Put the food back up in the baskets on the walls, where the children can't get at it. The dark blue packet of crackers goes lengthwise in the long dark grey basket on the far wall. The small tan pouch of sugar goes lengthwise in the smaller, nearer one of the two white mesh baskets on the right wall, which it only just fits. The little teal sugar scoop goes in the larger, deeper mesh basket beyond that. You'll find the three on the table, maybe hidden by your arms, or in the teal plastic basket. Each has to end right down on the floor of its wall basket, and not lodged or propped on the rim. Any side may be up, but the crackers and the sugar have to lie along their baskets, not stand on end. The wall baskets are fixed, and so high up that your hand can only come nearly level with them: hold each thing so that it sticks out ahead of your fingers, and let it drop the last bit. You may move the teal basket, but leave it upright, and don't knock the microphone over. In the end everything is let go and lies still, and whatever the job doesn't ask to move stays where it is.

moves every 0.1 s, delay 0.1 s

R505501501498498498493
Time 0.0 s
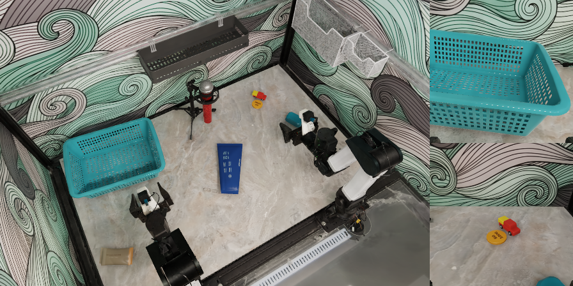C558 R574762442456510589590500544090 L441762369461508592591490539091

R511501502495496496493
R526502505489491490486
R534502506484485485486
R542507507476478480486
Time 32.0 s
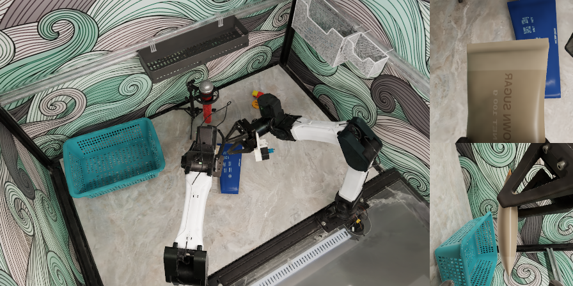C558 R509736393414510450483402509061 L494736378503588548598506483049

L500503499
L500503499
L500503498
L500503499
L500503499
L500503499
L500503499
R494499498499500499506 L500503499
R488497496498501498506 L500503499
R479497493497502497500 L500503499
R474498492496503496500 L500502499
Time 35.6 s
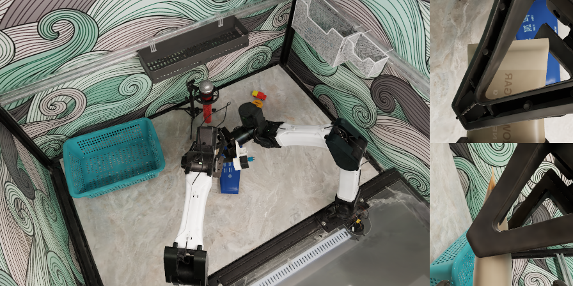C558 R492736385414512451479403513065 L494737378503588548598506483049

R501500500500500500486
R500500500500500500486
R500500500500500500486
R500500500500500500486
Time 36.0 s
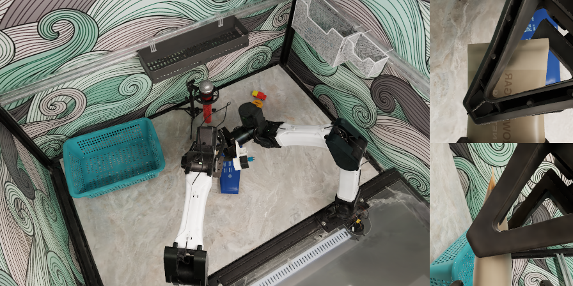C558 R492736385414512451479403512047 L494737378503588547598506483049

R501501500499500499486
R501503499499500499486
R501505499499500498486 L500498501
R501505499499500498486 L500498502
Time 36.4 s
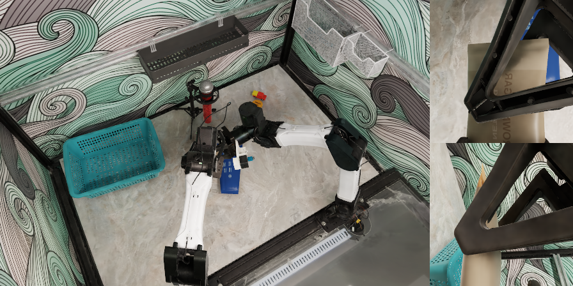C558 R492735385414511451481403512033 L494737378503588547598505483049

R502505499499500498486 L500498502
R502505499499500498493 L500498502
R501505499499500498493 L500498502
R501505499499500498493 L500498502
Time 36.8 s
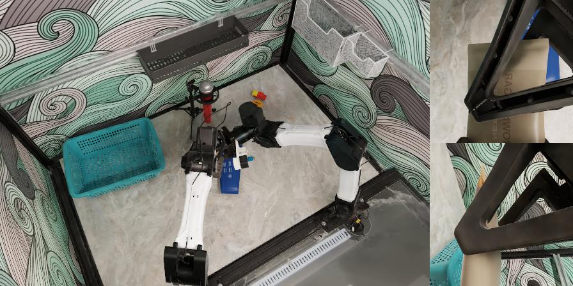C558 R492735385414511451481403512033 L494737378503588547598505483049

R501504499 L500498502
R501504500 L500498502
R501504500 L499498502
R501503500 L499498502
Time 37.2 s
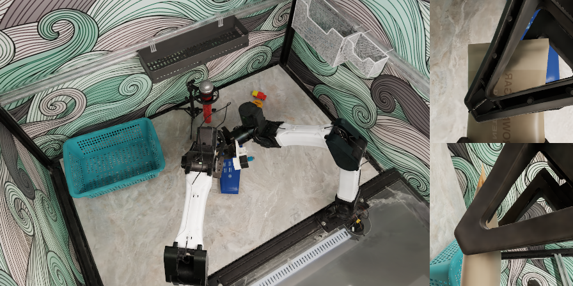C558 R492735385414512451480403512033 L494738378504589546598505483049

R501503499 L499497502
R501503500 L500497502
R501502500 L500497502
R501502500 L499497502
R501502499 L499497502
R501502499 L499497502
L500497502
L499497501
L499496501501500501525
L499496502501500501525
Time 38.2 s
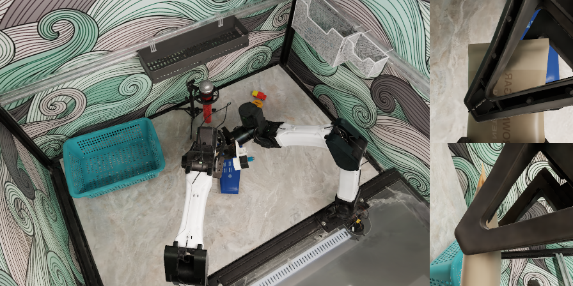C558 R492736385414512451479403513033 L494738378504589546598505483052

R500497500 L500498501501500501517
R496485502503499506490 L501508495497501500500
R495483502504499507490 L501512491494501500500
R495483502504499507490 L501512491494501499500
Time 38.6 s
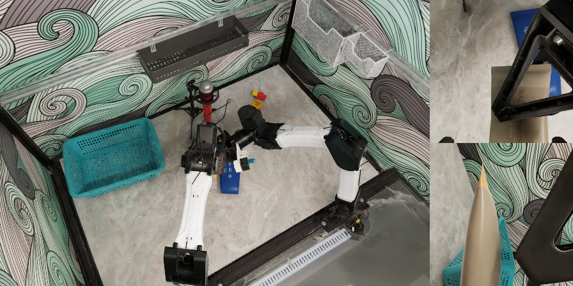C558 R494740384415516451473405516033 L494734380502586551598507484072

R496485502503499506490 L501505489495501499500
R497490501502499504490 L501498488496501499500
R499495500 L501484483
L501470480
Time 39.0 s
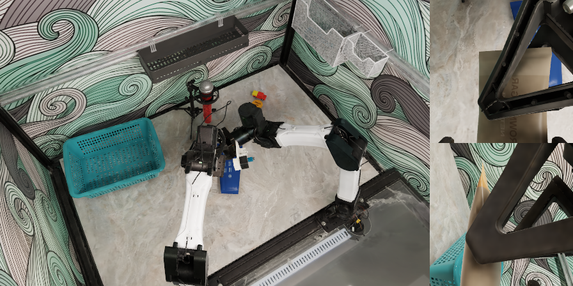C558 R492736385414513451479403513033 L494736378502588547598507484072

L500460479
L500459477
R507500503499504500490 L501470478
R514497508499508499490 L501481481
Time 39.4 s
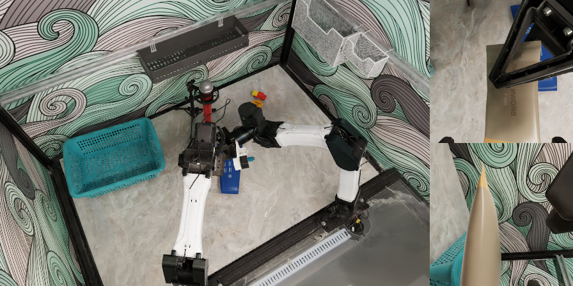C558 R492736384414512450479403512032 L493725374502587550598507484072

R534492519497520498490 L502491487497501499500
R553482530495530498490 L503496491
R568469540495540499490 L503497494
R573462546496545501490 L503497496
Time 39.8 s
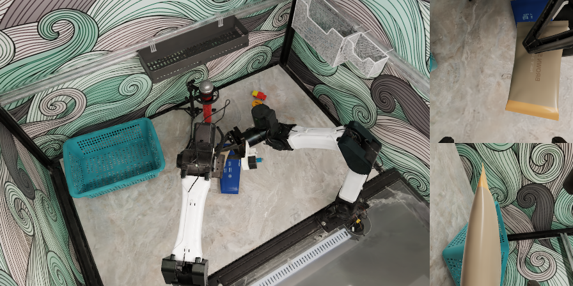C558 R503736389407514465478404519032 L492722371502588548598507484072

R575468549494548499490 L503496497
R576479551491549496490 L503496498
R577488552488550494490 L506501502499500499519
R579494552486551494490 L507508506498499499519
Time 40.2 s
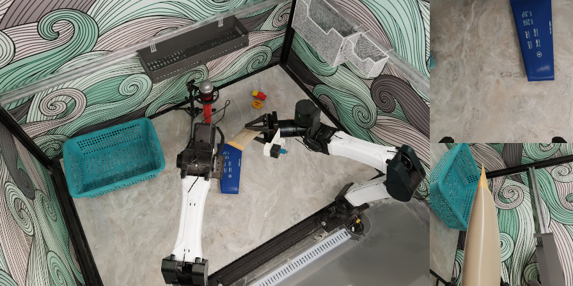C558 R527720402401509508493403525032 L493722370502588547598507483076

R580495551485550494490 L513526515494498499510
R582495550484550494490 L517544525489495499500
R581488549485549494490 L523563536485493498500
R582476546487548496490 L526574542483492498500
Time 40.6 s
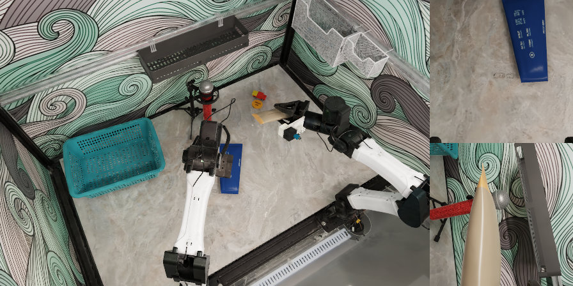C558 R551713417416515552504406534032 L498728374503591542598505482090

R582468541489546497490 L526576543483491498500
R583467538489546497490 L526572542485490498500
R582468536489545497490 L525562540488490498500
R582470536489545497490 L523555536489491498500
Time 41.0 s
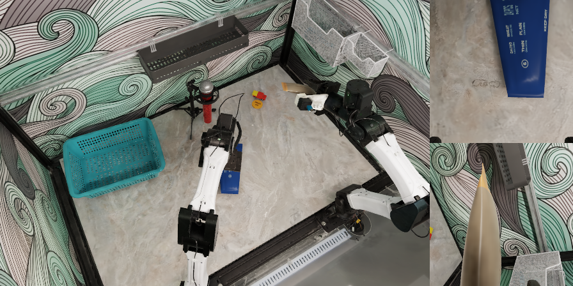C558 R575698430447520582519408535032 L506752386501597523599502487090

R583471534489545498490 L519545528491492498500
R583471533489545498490 L515540520490493498500
R579471527490543498490 L509531509491494499500
R575471522492541498490 L506524504492495500500
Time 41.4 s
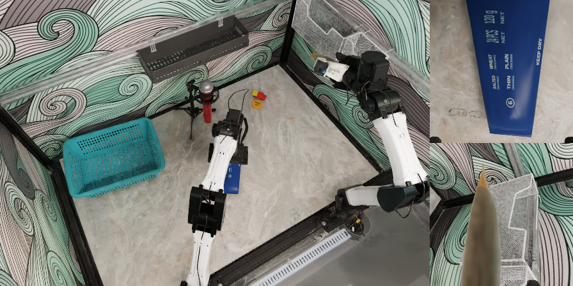C558 R598684445486528595531410531032 L513765397502599517600499492090

R564479515492535499490 L502518498493496501500
R556485510493530499490 L501514497494497501500
R543493503493523499490 L499513495495498501500
R532497498495518499490 L499513495495498501500
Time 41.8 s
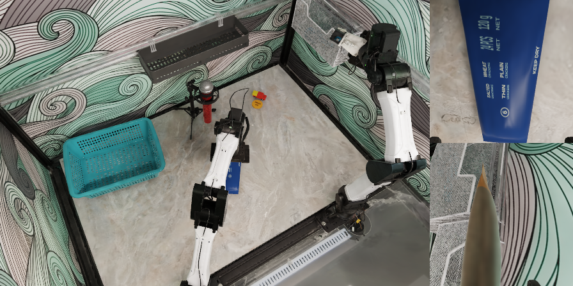C558 R615674453516533593539411525032 L514767398502599515600498494090

R521502494496512500490 L499514495495498501500
R515503493498509500490 L499514495495498501500
R512502493499507500490 L499513496495498501500
R510500495500506500490 L499511496496499501500
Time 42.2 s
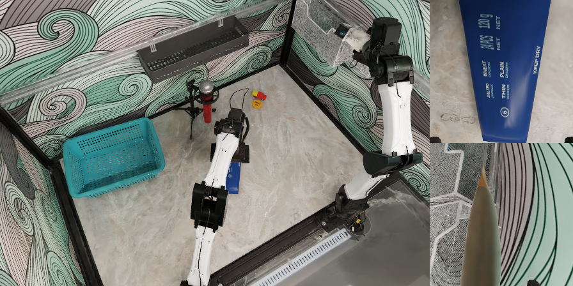C558 R619674454523537590540412525032 L514768398502599513600499495090

R509499495501506500490 L499507497
R509498496501505500490
R508498496501505500490
R505498497501503500490
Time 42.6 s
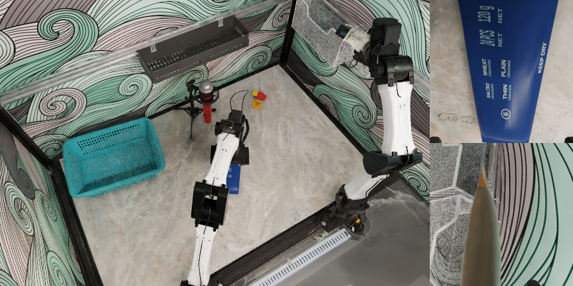C558 R621674453526537589540412525032 L514770397501599510600499496090

R503498497
R501498497
R500499498 L500498500
R500499498 L500498500
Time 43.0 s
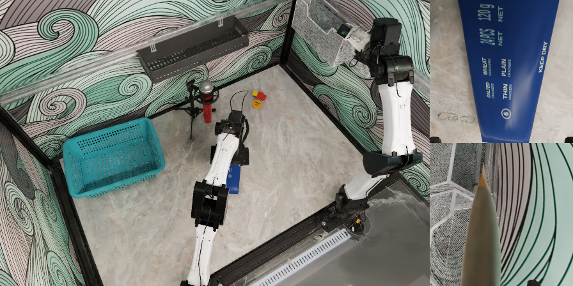C558 R622674453529536589541412523032 L514771397501600510600499496090

R500499498 L500498501
L500497501
L500497501
L500497501
L500497501
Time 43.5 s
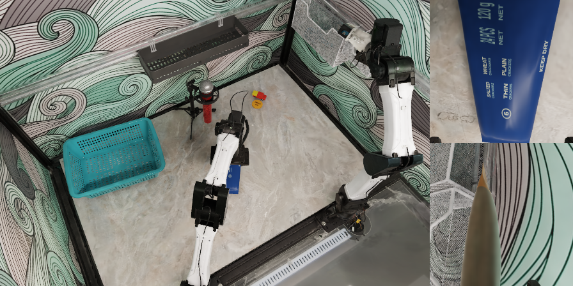C558 R622674452529536589541412523032 L514771397501600509600499496090

L500497501
L500497501
L500497501
R504505506498500504490 L502505501500500500500
R509510510496500508490 L505512500499500500500
R517519518493500515490 L505525500496501500500
R518526525490499520490 L505536499494500501500
R516533526488497523490 L503541500494500501500
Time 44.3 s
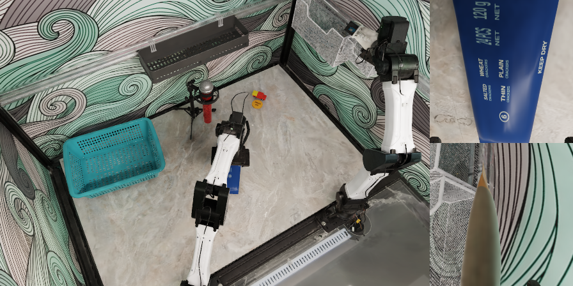C558 R628675454529540587548416523032 L515773397501600509600499495090

R508534523488496523490 L501546499493500502500
R499528514490495518490 L501537499494500502500
R492520507493495515490 L501532500496500501500
R491514503495496512490 L501530500496500501500
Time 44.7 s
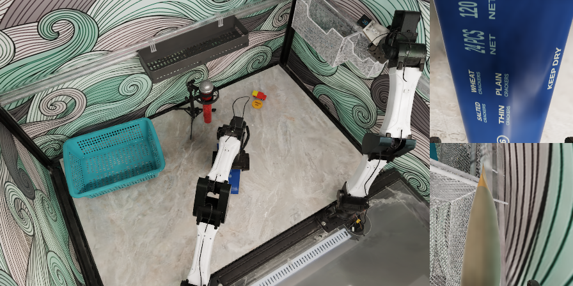C558 R635684461521553582563428530032 L515781396500600505600500495090

R493510503496497509490 L501528499496500501500
R495508504497498506490 L501528499496500501500
R495508505497498504490 L501527498496500501500
R496508504497498503490 L500527497496500501500
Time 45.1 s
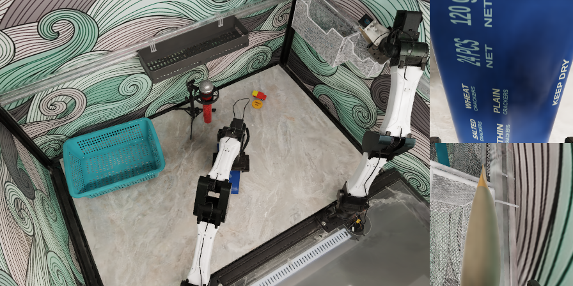C558 R634685461516555582567433532032 L515786397500600504600500495090

R497507504498498503490 L500526497496500501500
R497506504498499502490 L500526497497500501500
R497506504498499502490 L500525497497500501500
R497506504 L500524497497500501500
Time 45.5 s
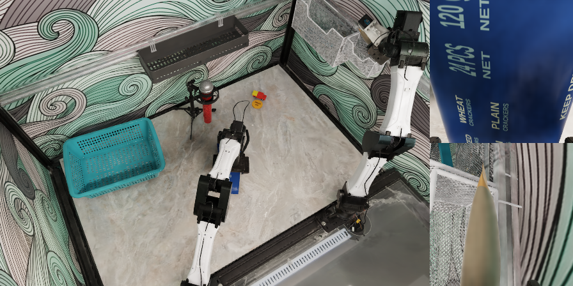C558 R633685461515556581568435533032 L515789397500600504600500495090

R497505503 L500520498497500501500
R498501501 L501517498497500501500
L500517497496500501500
L500517496496500501500
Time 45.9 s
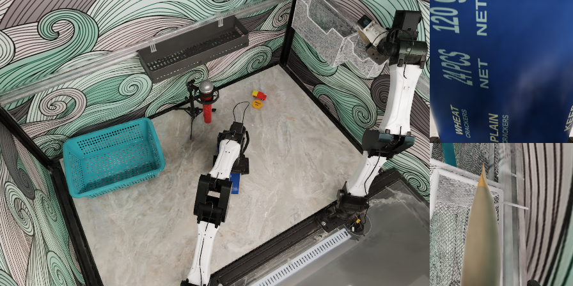C558 R633687462514558580569436534032 L515791397500600505600500495090

L500516496496500501500
L500515496496500501500
L500513497497500501500
L500508498
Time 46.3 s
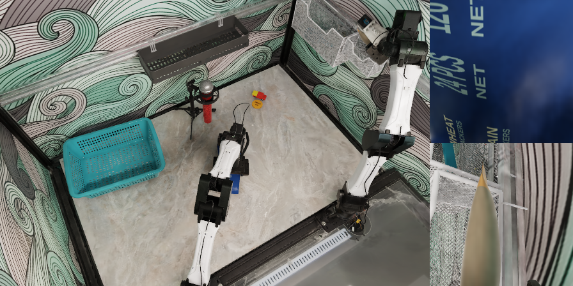C558 R633687462514558581569436534032 L515793396500600502600500495090

hold
hold
hold
R498500501 L500499500500499500493
R497500502 L500499500500499500493
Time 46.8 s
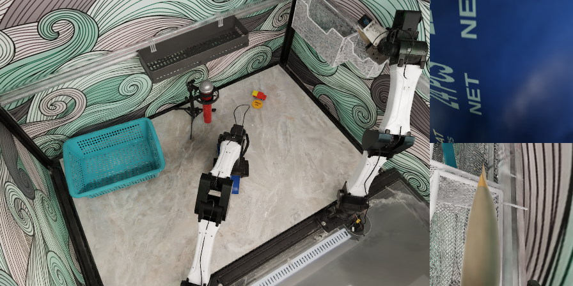C558 R633687462514558581569436534032 L515795396499600501600501495089

R498500501 L500499500500500500486
L500499500500500500486
R499500500500500500519 L500499500500500500486
R499500500500500500519 L500499500500500500486
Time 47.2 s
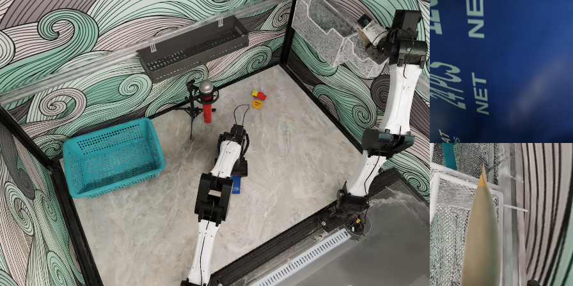C558 R633687462513558581569436534034 L515795396499600501600501495080

R499500500500500500514 L500499500500500500486
L500499501500500500493
L500499501500500500493
L500499501501500500493
